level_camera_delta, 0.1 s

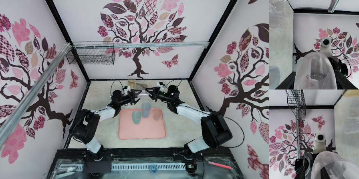R 81 617 502, -89 6 44, 5 100 -2, 25. L 31 651 495, 91 4 42, 2 -100 5, 62. Camera 896, -1 77 64, 100 1 0

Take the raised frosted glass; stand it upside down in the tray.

R505501499500498500501 L500497500501500499495
